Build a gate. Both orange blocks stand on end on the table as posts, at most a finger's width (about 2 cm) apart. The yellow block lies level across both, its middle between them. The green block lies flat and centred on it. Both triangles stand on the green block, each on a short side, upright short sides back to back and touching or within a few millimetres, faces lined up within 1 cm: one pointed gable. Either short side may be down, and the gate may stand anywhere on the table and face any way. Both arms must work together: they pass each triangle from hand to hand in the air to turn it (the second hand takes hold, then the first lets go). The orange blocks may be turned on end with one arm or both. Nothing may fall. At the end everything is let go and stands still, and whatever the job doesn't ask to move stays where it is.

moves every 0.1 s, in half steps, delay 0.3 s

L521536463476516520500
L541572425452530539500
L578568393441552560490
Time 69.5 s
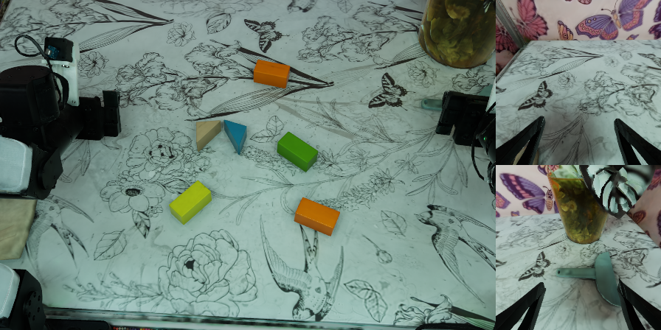C558 R592653371511542590599503487096 L440656379506545589600502492096

L597550378439566572490
L606522386447572573487
L604504396453572572492
L599498399455572573489
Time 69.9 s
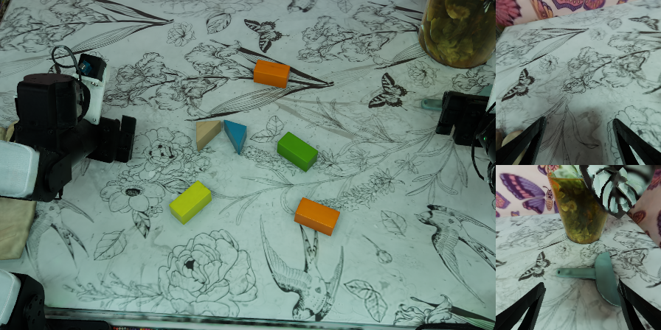C558 R592653371511542590599503487096 L449663369512562577595515473089

L595496398455572575493
L591498400454572577490
L585502397454572579493
L578500393452574580495
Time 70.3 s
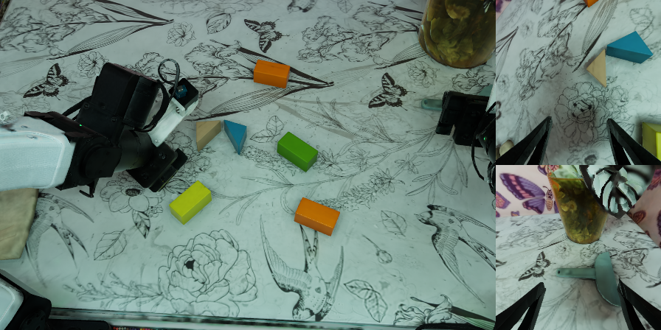C558 R592653371511542590599503487096 L472661354518580557567533433075

L574494394451574582500
L573490398451574582500
L571486398451574582500
L567490407454568577500
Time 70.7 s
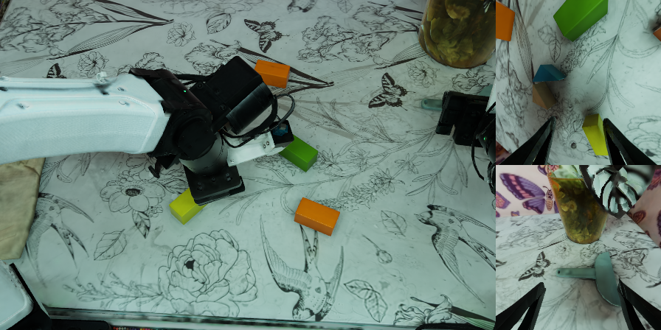C558 R592653371511542590599503487096 L491659343510592537528533410066

L564492415458564571500
L558502434467550553500
L555508450476540540500
L535510466483526525500
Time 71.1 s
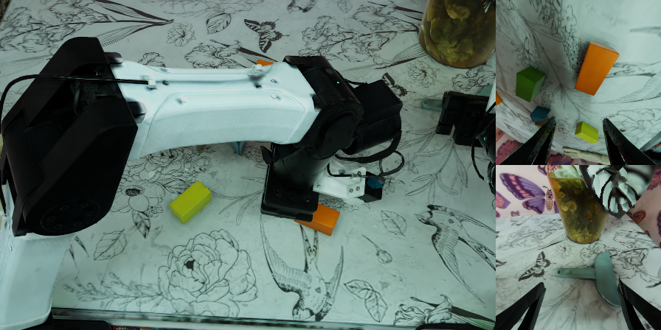C558 R592653371511542590599503487096 L517657330488597520478517404066

L529510479489518514500
L497506483491510513500
L485504485491506513500
L479504484491504513500
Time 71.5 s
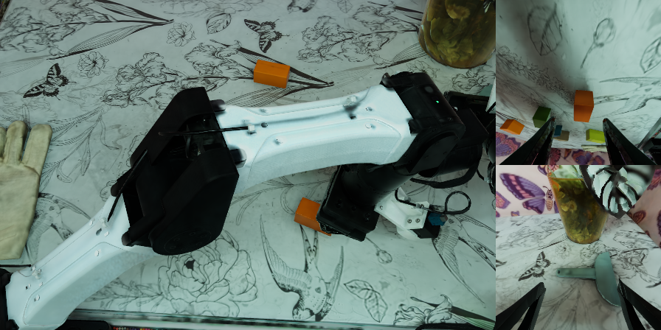C558 R592653371511542590599503487096 L533659326481597516458507410066

L481504484493504513500
L482504486493504513500
L482504486494504511500
L484504487494502509500
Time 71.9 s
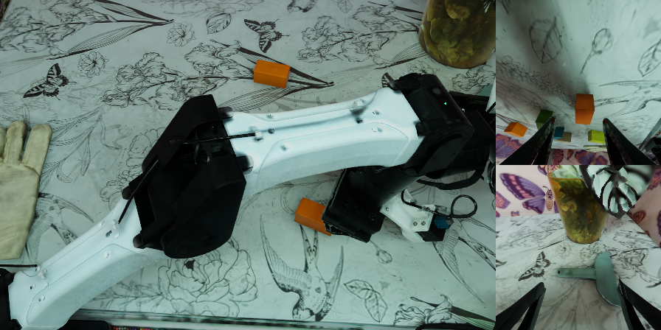C558 R592653371511542590599503487096 L534659325481597516456506410066

L488504489495502507500
L491504492497500506500
L494504497
hold
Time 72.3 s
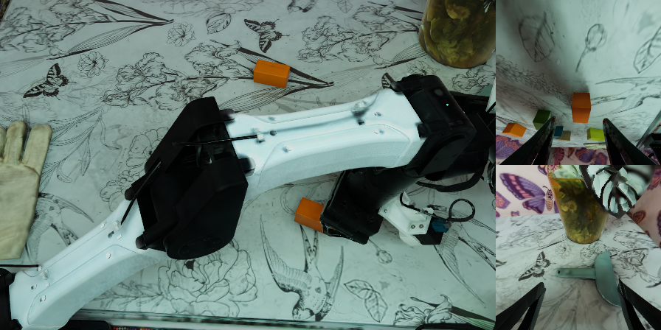C558 R592653371511542590599503487096 L533659325479597515455504411066

hold
hold
hold
L502510511501498496500
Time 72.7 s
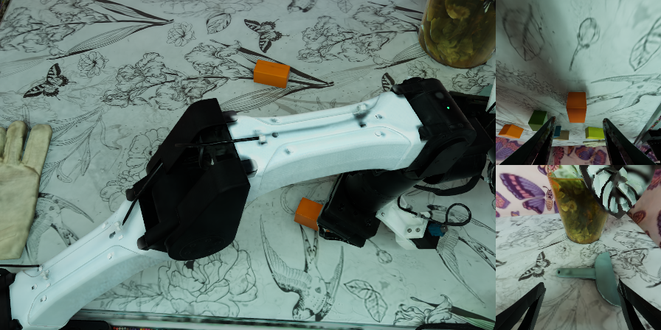C558 R592653371511542590599503487096 L531660324476596513454501411066

L502520519502498492500
L498530522502498492500
L498526522502498490500
L504510523505498487500
L508498524505498485500
L508486520505498487488
L504490519504498489488
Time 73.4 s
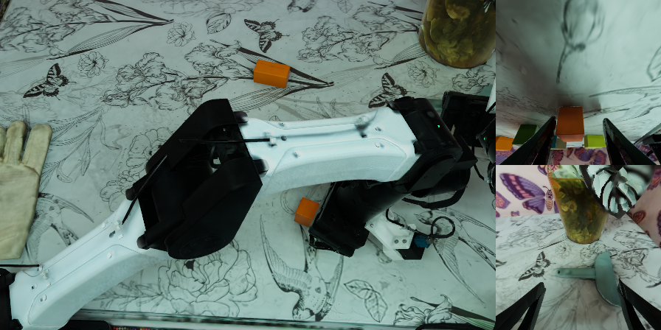C558 R592653371511542590599503487096 L528668323472595512454497411066

L503488517504498491494
L500488512502498492500
L500488512501498494500
L500488512501498494500
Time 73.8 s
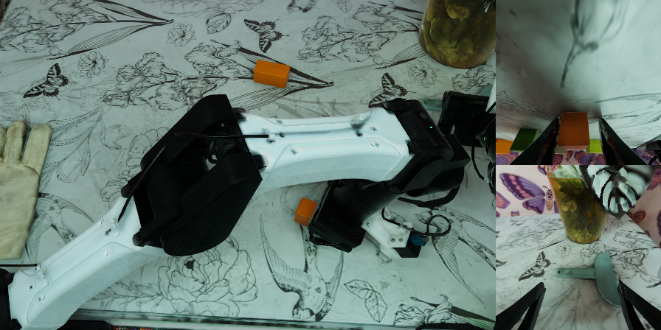C558 R592653371511542590599503487096 L529670325474596512455499411055

L500488512501498494500
L500488512501498494500
L500488512
L502488511
L505488505
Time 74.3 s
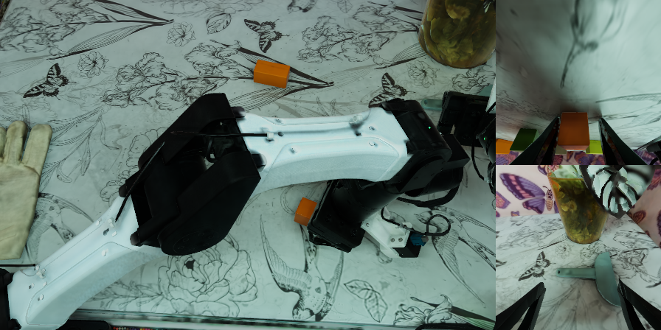C558 R592653371511542590599503487096 L529670325475596513455500411054

L506488499
L505488497
L505490497
L503494496
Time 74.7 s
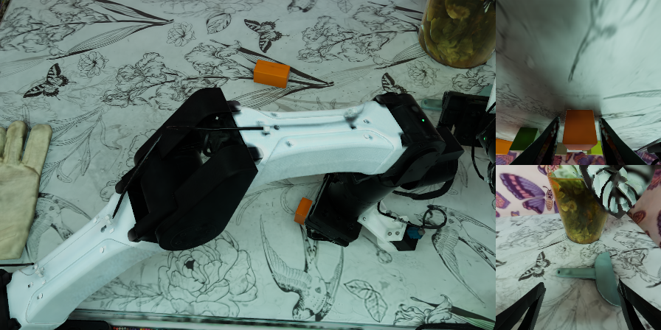C558 R592653371511542590599503487096 L528670326475596512456500410054

hold
hold
hold
L500502500500500500464
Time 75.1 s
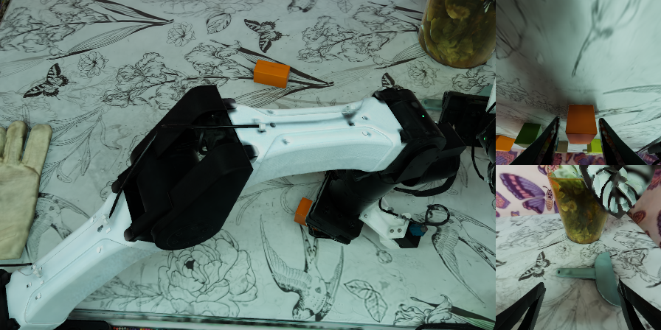C558 R592653371511542590599503487096 L528668327477596513456501410054

L500502500500500500464
L498502498500500502481
L496502497500500502490
L498490498500500502490
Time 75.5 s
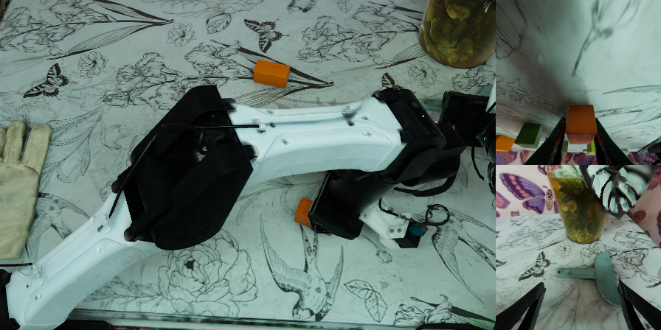C558 R592653371511542590599503487096 L528668327477596513456501410034

L500480498498500500490
L532466504500494478490
L567454513502490458490
R496500501500498500500 L596442521501484423490
R494500501500494500500 L610440523500480398490
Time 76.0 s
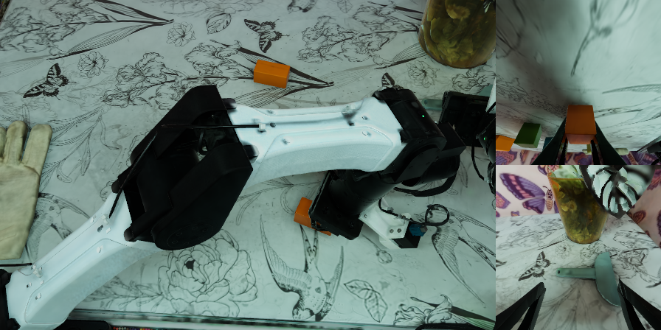C558 R592653371511542590599503487096 L528668326477597512456501410029

R453504511500470498495 L589440526495476391490
R413508520498446498495 L586436531494472387490
R362514530497418495487 L582432530494472387490
R327510541499396494490 L576428527494472387490
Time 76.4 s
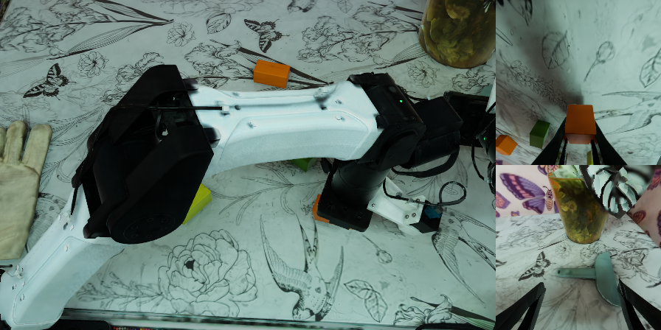C558 R592653371510542590599503488095 L535662326505599510463511408029

R316512545499388494485 L570424526495474391490
R322520536495390493490 L566418527495474391490
R329534521489392492488 L562412526496476395490
R335542510483392493493 L555408523496476397490
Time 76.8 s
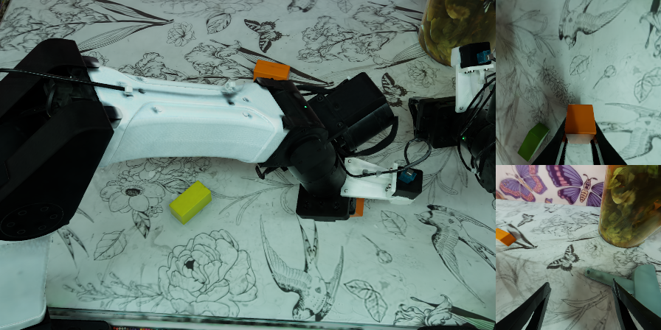C558 R578657374484546587599502517082 L536658327542590509481519404029

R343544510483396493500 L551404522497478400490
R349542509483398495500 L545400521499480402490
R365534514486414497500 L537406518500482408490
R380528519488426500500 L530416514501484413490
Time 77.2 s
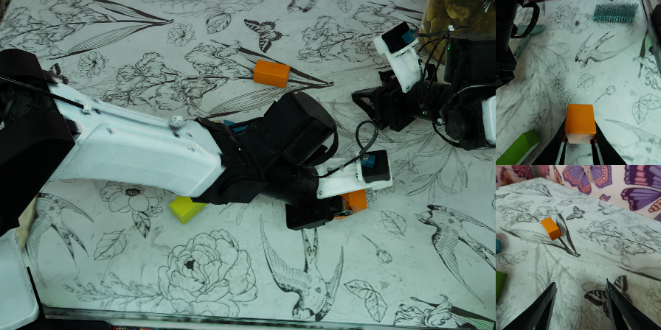C558 R550661385442551563573500568066 L537657327575565514504516401029

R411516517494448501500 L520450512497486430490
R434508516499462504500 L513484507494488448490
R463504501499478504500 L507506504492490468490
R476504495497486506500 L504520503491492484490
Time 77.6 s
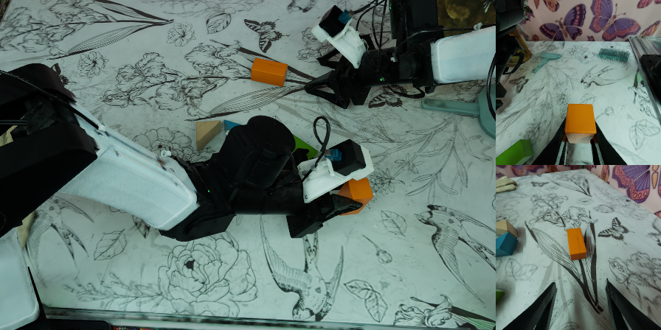C558 R530664396424554536542499591066 L539652327591537520518509402029

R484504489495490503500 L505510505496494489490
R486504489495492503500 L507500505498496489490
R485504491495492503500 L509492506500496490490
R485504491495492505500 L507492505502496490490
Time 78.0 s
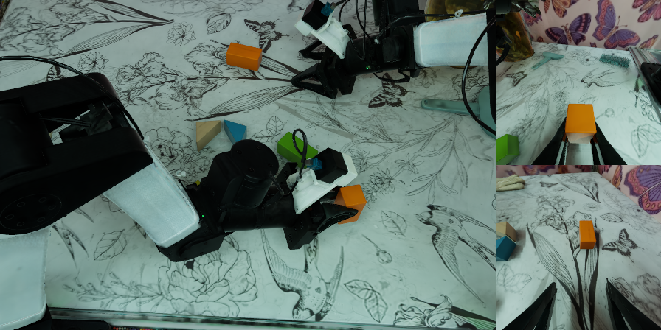C558 R525664399421553530533497594066 L538657327593530522523502403029

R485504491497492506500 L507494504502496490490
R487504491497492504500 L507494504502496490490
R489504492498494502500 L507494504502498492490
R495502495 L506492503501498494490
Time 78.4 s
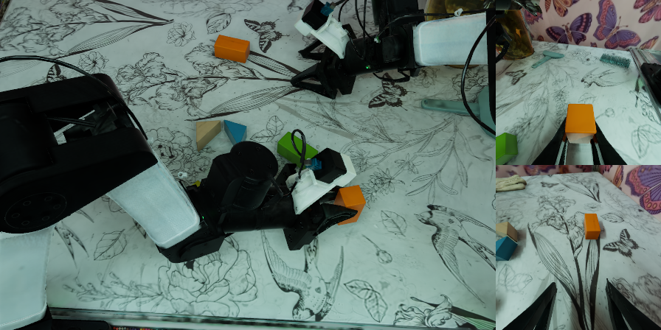C558 R525664398420553529533498595066 L538657327593530523523501403029

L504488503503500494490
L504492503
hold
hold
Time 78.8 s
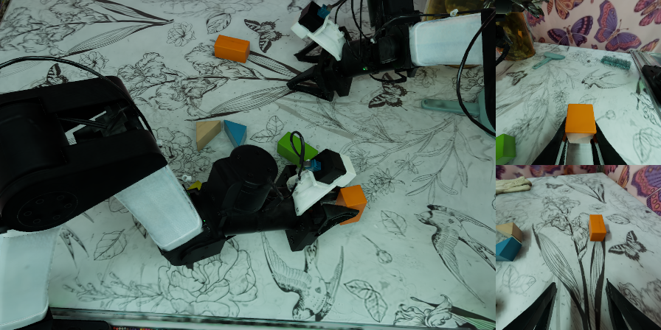C558 R523665397419552526530499595066 L539657327593527524525501403029

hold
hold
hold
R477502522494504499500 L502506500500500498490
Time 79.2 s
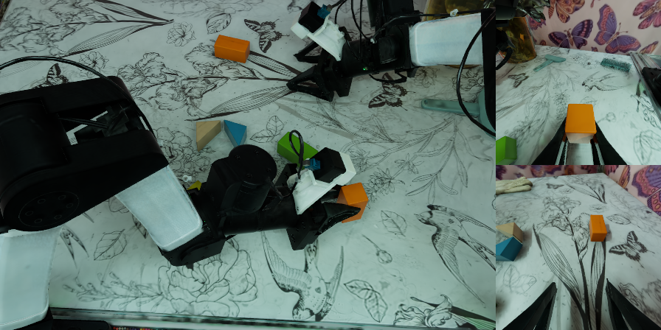C558 R523665397419552525529499596066 L539656327594526524525501403029

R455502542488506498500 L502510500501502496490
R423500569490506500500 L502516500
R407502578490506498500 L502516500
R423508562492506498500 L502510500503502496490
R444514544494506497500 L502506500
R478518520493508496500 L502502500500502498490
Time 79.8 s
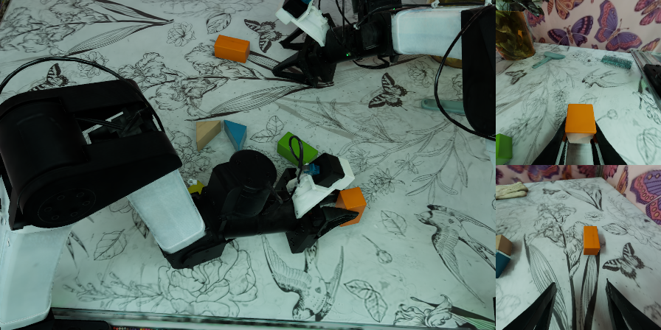C558 R517663404418551525529500596066 L539659327593526524525501403029

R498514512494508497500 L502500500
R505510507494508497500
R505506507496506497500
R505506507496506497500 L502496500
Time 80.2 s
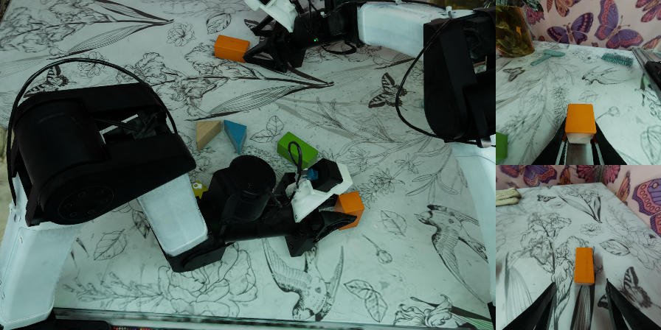C558 R505663412417550524527499596066 L539662327593527524525501403029

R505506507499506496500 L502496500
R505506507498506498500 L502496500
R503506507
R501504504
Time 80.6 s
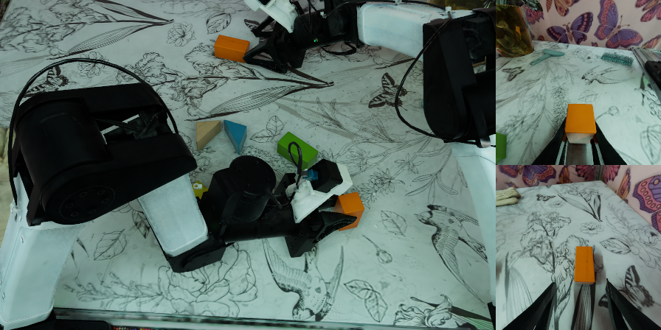C558 R505664412417551524528501596066 L539662327594527523524501403029

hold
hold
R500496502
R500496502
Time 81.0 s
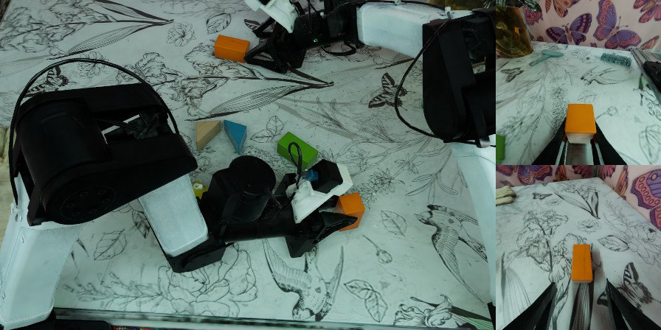C558 R505665413418552525530501595066 L539662327594526523523500403029

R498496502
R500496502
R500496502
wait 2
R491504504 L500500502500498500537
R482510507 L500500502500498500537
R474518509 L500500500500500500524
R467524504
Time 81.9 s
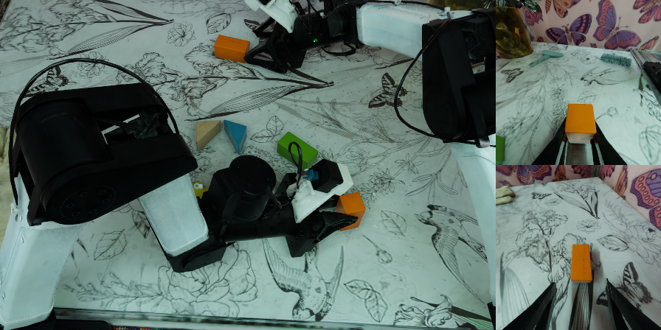C558 R505665413419552525530501595066 L539662327594526523523501403029

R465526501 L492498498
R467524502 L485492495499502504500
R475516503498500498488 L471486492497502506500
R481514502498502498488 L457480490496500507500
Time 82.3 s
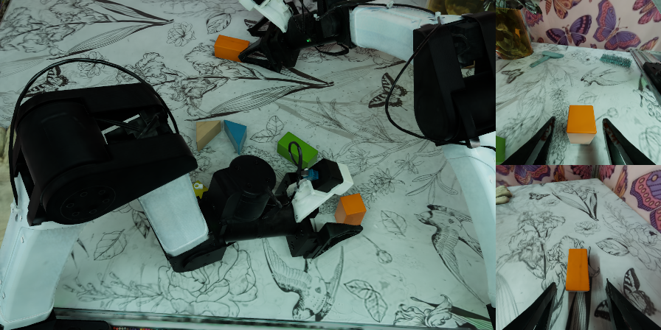C558 R503666415418551526530500595066 L540662327594525523523501403065

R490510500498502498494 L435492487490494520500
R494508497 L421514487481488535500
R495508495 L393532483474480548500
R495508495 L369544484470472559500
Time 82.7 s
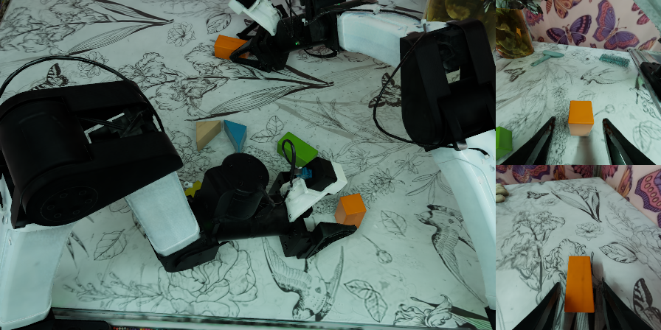C558 R498669416418551526530500595054 L537660326594526523523500403065

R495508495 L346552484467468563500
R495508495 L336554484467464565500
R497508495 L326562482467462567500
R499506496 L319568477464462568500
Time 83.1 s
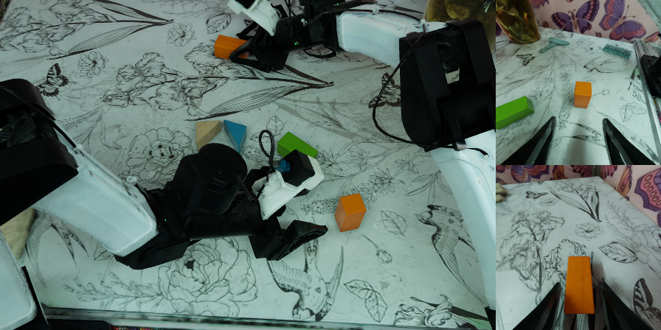C558 R498669416418552526530500595054 L524656324587542527531497405065

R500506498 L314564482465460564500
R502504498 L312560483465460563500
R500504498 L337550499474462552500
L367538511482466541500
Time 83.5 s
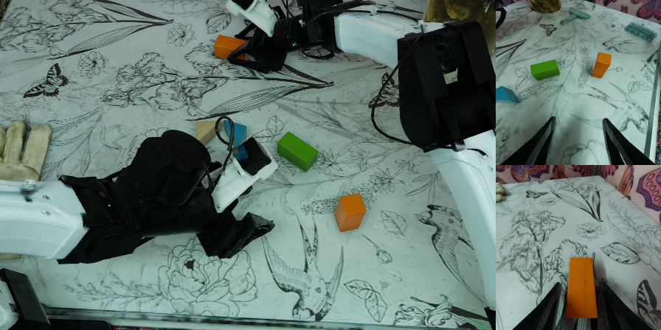C558 R497669416419552526530500595054 L504655325570562536548496412065

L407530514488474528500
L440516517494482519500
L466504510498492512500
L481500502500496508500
